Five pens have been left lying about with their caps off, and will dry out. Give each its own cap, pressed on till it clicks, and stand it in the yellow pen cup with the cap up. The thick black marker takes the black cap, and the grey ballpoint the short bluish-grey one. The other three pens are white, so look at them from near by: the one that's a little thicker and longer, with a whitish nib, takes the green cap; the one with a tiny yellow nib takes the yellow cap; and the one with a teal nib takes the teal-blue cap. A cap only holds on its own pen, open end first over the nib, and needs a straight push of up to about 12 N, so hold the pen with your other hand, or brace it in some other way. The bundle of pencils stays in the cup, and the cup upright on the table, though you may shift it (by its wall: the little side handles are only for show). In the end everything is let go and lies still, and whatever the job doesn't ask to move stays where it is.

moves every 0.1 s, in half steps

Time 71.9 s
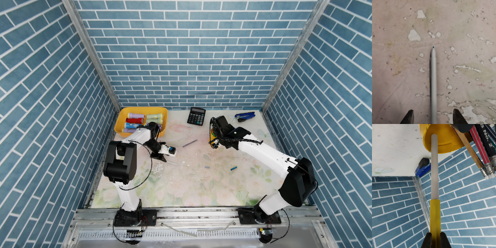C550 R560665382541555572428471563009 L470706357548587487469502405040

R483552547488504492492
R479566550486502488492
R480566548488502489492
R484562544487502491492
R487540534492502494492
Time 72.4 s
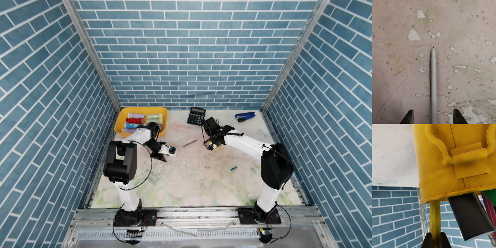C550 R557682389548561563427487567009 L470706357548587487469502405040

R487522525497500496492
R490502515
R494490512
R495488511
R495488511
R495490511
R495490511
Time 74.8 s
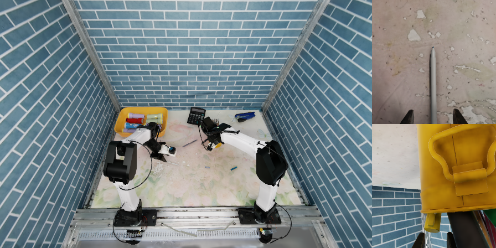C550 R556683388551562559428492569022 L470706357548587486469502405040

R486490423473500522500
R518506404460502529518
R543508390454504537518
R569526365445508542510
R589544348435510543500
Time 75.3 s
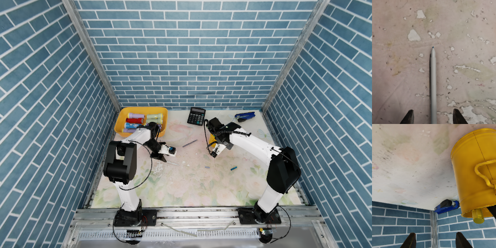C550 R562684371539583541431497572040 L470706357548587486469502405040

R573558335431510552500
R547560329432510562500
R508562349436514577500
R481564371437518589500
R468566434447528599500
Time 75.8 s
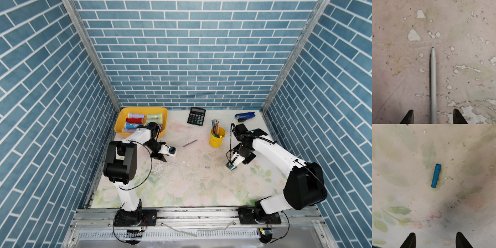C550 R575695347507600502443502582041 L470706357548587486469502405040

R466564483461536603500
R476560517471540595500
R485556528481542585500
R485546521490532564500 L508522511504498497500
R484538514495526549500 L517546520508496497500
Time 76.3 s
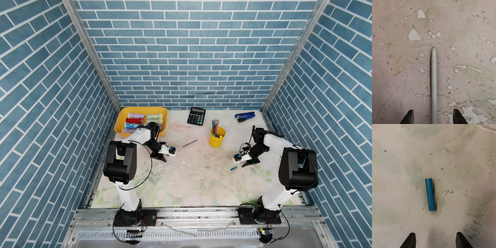C550 R579709350461591490470498595041 L470707357548587487470503405040

R468532501497516532500 L520560513505496498500
R458532494497510523500 L521564502501496498500
R457532487494508517500 L521548499
R462532483490508515500 L521536499502500496500
R472526476488504510500 L514522498501502498500
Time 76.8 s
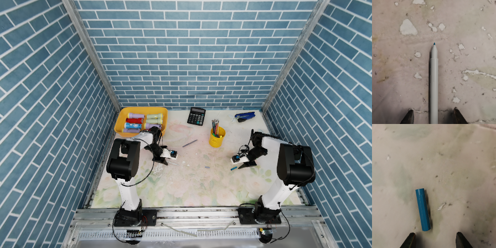C550 R576716350454588490474497596041 L472716357548587487471502404040

R482522469488502505500 L509514496501504498500
R486512470491500504500 L507510495
R486512470490500506500 L507508495
R486512470490502506500 L507508495
R485512472490502506500 L507508495
R485512472490502506500 L507508495
R486512470490502506500 L507508495
R486512470490500506500 L505508494
R486512470490500506500 L505508496
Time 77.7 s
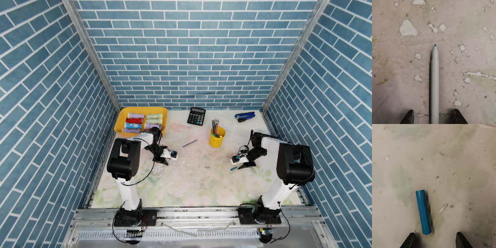C550 R576716350454588490474497597041 L472717357549586487471502404040

R486512470490502506500 L505508496
R486512470490502506500 L502508496
R486512470490502506500 L502508496
R486512470490502506500 L500508496
R490492459486498506500 L500508496
R492472446481496506500 L500508496
R497460458484496505500 L499508497
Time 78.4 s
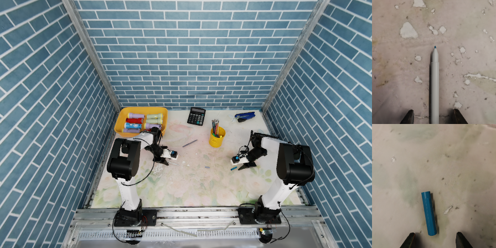C550 R576716348454588486473501596041 L473717357549586487471502404040

R503446477494498504500 L499508497
R503458508505500503500 L499508497
R502478521513504502500 L499508497
R491504509504506505500 L499508497
R482520500502508505500 L499508497
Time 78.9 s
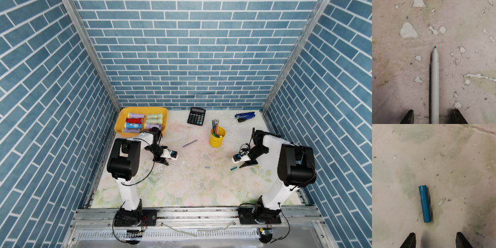C550 R577712351455589490472496596041 L473717357549586487471502404040

R477530488495508506500 L499508497
R475536478489510508500 L499508497
R475528474489504508500 L499508497
R478518468489502508500 L499508497
R479512471489500508500 L499508497
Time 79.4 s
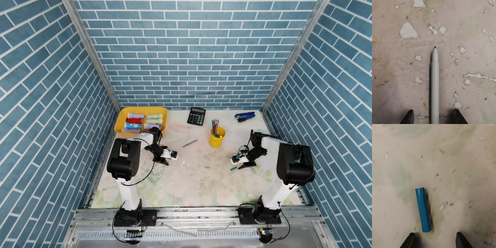C550 R576716350455589490474498597041 L473717357549586487471502404040

R479512471489500508500 L499508497
R479512471489500508500 L499508497
R479512471491500509500 L499508497
R479512471489500508500 L499508497
R479512471489500508500 L500508496
R479512471489502508500 L499508497
R479512471489500508500 L499508497
R482492460485498508500 L499508497
R487472446480494508500 L499508497
R492458458485496508500 L499508497
R498446477493498505500 L499508497
R501460507506502505500 L499508497
R501480521512504504500 L499508497
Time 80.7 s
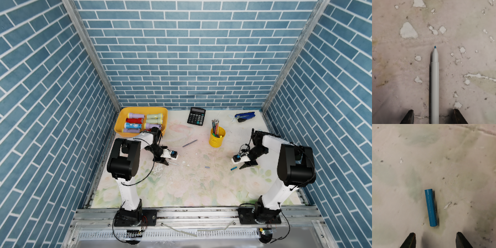C550 R577712349455588487472500596041 L473717357549586487471502404040

R491504509506506505500 L499508497
R481518502502506505500 L499508497
R476528490496508507500 L500508496
R472536479489508508500 L499508497
R474530471487506507500 L499508497
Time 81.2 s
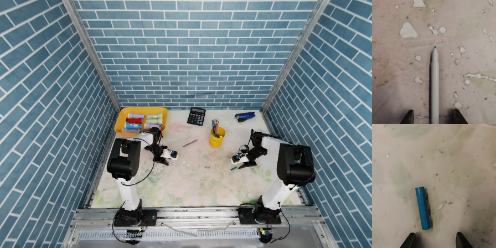C550 R577715351455589491473497596041 L473717357549586487471502404040

R478518468488502510500 L499508497
R479512471491502509500 L499508497
R479512471491500509500 L499508497
R481512472491500509500 L499508497
R482512470491500509500 L499508497
R482512470491502509500 L499508497
R481512472489502508500 L499508497
R481512472489502508500 L499508497
R482512470489500508500 L499508497
R481494459486498511500 L499508497
R479476444479496514500 L499508497
R478458442477498518500 L499508497
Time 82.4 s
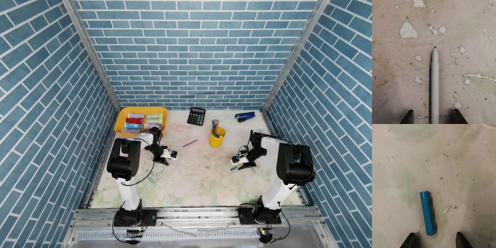C550 R576716348454588487473501596041 L473717357549586487471502404040

R476440445478498520500 L499508497
R486438470489502517500 L499508497
R496440491497506510500 L499508497
R496456491498506508500 L499508497
R491468486496506507500 L499508497
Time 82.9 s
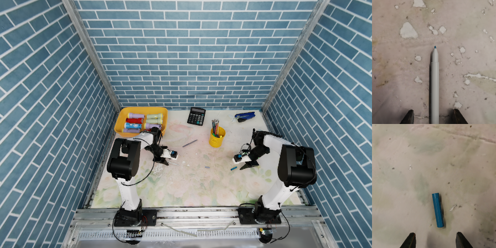C550 R576710346452586484473503596041 L473717357549586487471502404040

R489478483495504509500 L499508497
R489480483495504509500 L499508497
R488480485495504509500 L499508497
R488480485496504507500 L499508497
R488482487496504507500 L499508497
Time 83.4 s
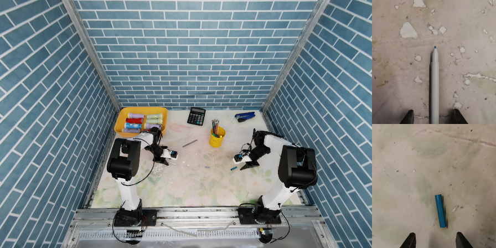C550 R576708345452586483473503596041 L473717357549586487471502404040

R489488490496502507500 L499508497
R493496492497502505500 L499508497
R496500495 L499508497
L499508497
R499504497 L499508497
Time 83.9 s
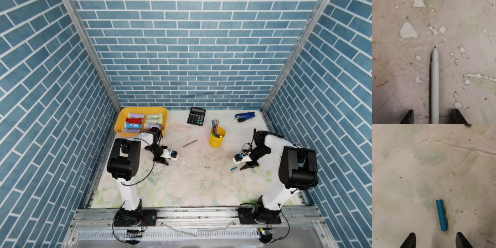C550 R575706345449584483474503596041 L473717357549586487471502404040

R501504498 L499508497
L499508497
L499508497
L499508497
R509526522509504491500 L499508497
R517552547515506483500 L499508497
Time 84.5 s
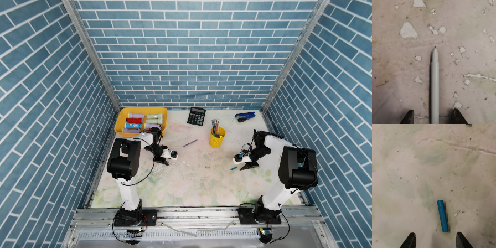C550 R575708345449585484475503597041 L473717357549586487471502404040

R513562540513506484500 L500508496
R508564529509504487500 L499508497
R501556512503500490500 L499508497
R497546505499498493500 L499508497
R495530504500496496500 L500508496
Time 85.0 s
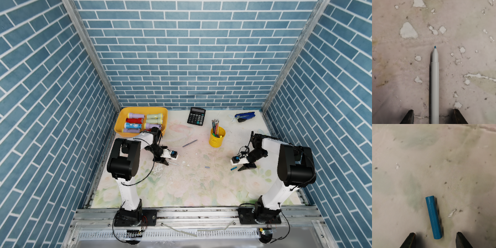C550 R575716347452587488478501597041 L473717357549586487471502404040

R494520499500494500500 L499508497
R495514497 L499508497
R496512498 L499508497
R496512498 L499508497
R496512498 L499508497
R496512498 L499508497
R496512498 L499508497
R496512498 L499508497
R496512498 L499508497
R496512498 L499508497
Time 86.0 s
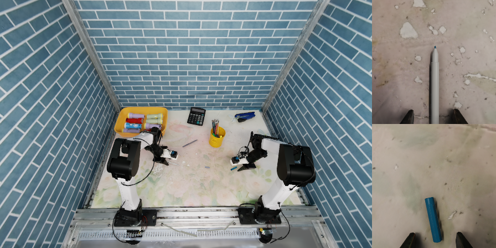C550 R575716347451587488477500597041 L473717357549586487471502404040

R498512499 L499508497
R498512499 L499508497
R499512497 L499508497
R499512497 L499508497
R499512497498498499460 L499508497498502504460
R499512497498498499460 L499508497498502504460
R500512504501498498482 L499508502503502504483
R504510506502498496493 L497506501500502504495
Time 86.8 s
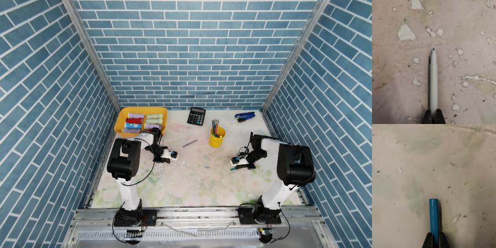C550 R574716346451586487477502597007 L473717356550586486470502404006

R504510506502498496493 L497506501500502504495
R504510506502498496493 L497506501500500504495
R507502504499500493493 L496492487490496506495
R508492502496502491493 L495478470480492508495
R510480525507508481493 L505446469469480509495
R510470546518512473493 L516414468460468509495
R494452582543518464493 L542376492459454506495
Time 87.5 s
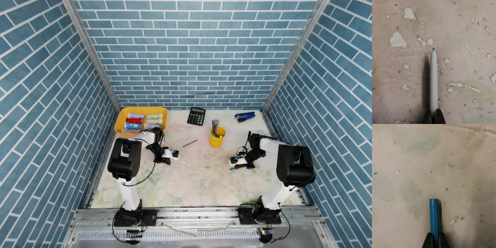C550 R573716348456589489477501597007 L475712352547585478477488403006

R478436617567524458493 L563350503460446504495
R435416622586530468493 L586346504464448500495
R404408613595536481493 L598350501466452496495
R376388580596538506493 L589382489473462495495
R361364566598540528493 L575410485479470494495
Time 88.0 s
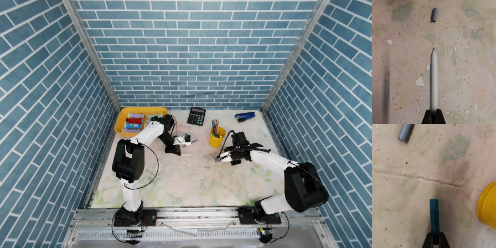C550 R556706358470591528476464590007 L490692356551583478497476403006

R366356537589536546493 L547448475481480497495
R374354514578530558493 L530466473486486497495
R403382497558524554493 L514470485491490495495
R422404489542518549493 L509470491496492495495
R451432500526514536493 L505470496498492495495
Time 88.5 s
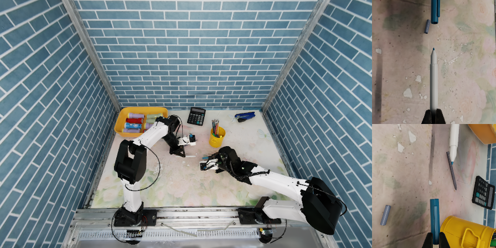C550 R530693351453566559491430571007 L497690352551582474503468405006

R469452504519512525493 L505470496498494495495
R485454517516514522493 L505470496498494495495
R490454520515512519493 L504470497501496494495
R495454522514512516493 L502472496501496494495
R495454522514512516493 L501474498
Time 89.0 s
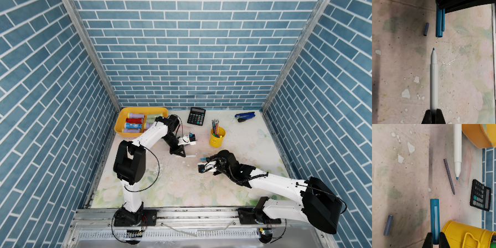C550 R528692349452563561494428569007 L497688351553581475504468406006

R495454522512510515493 L500482500
R495456522512510515493 L499494502
R495458518511508514493 L500500504
R496464516510506512493 L500500504
R497474510505504507493 L500500504
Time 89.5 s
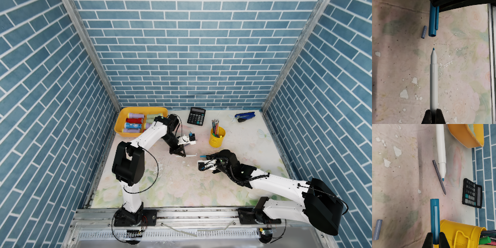C550 R527688351451557565501425566007 L497686351554580475505467406006

R498486508 L500500504
R498494504 L501500503
R498494504
R496494503
R499496502
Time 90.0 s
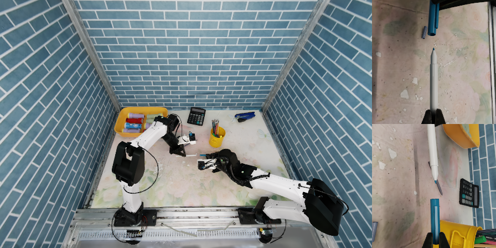C550 R527686352450556566502424565007 L497686351554580475504468406006

hold
R501506498
R501506498
R502506496
R501506498
R499506497
R501504498
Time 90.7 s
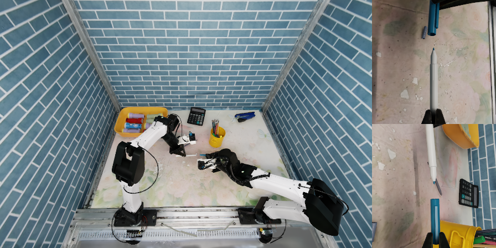C550 R527686352451556566502425566007 L497686351554580475504468406006

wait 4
R497500496502498501494 L503502499
R492496494 L506500496500502500495
R486498488502494501494 L511500492500504500495
R481498484502492501494 L515500488500506500495
R481498481502490501494 L517502484499508502495
R483498485502492501494 L516502486499508502495
R489498490 L509502491
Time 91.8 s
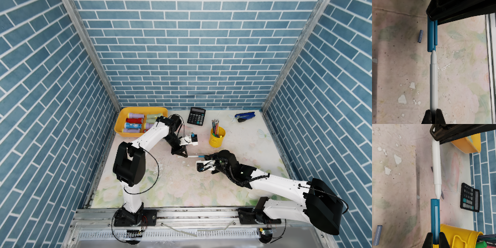C550 R524686350448556565500425566007 L500685349554580474501469405006

R493498492 L501504494
R494498495 L498508495
R494498495 L498508495
R496498495 L498508495
R494498495 L500508496
R496498495 L500508496
R497498496 L499506497
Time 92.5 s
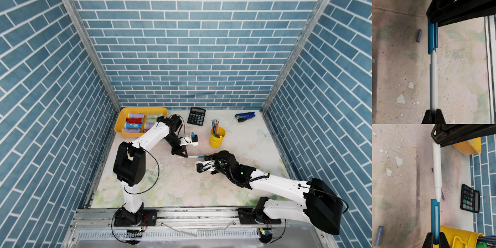C550 R524686349448556564499424566007 L500686349553581473501468405006

L501504498
hold
hold
hold
hold
hold
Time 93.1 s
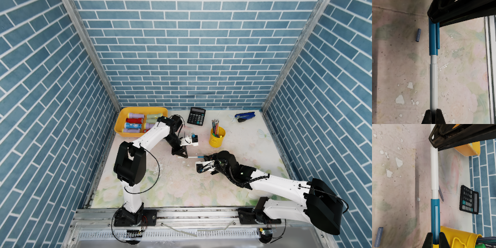C550 R524686349447556564499424565007 L500686349552581472501467406006

R496502500 L504500500500498500495
R489502499499502497494 L509500500
R463480490502490510494 L534486504505500487495
R434458480502478521494 L560472506507504472495
R410434470505466534494 L581456508509506460495
